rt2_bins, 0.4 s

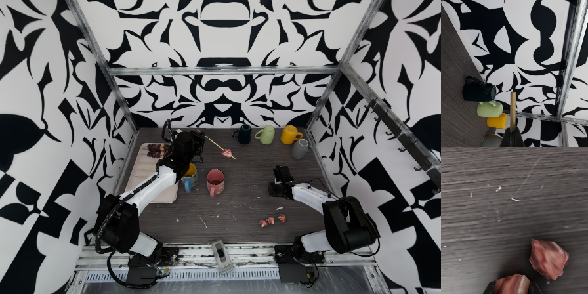R 289 -261 20, 41 -3 -91, -6 -100 1, 30. L 446 105 279, 91 -33 -25, 20 -18 96, 3. Camera -128 41 909, 62 -2 -78, -2 -100 1

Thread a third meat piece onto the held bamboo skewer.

0 128 128 128 128 128 128 200 128 128 128 128 128 128 255
